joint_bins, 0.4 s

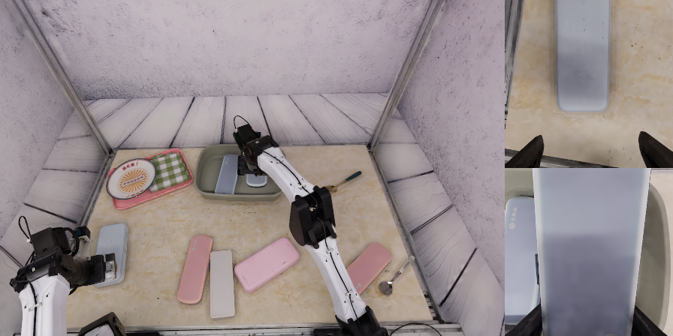R joints 29 145 142 -64 14 28, 531 -69 113, 46 -4 -88, -6 -100 2, 75. L joints 30 49 37 -58 5 15, 170 384 119, 36 9 -93, 23 -97 0, 89. Camera -120 -50 890, 65 0 -76, -2 -100 -1

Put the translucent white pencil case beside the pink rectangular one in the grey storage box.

128 127 127 129 128 128 95 147 127 126 124 133 145 255
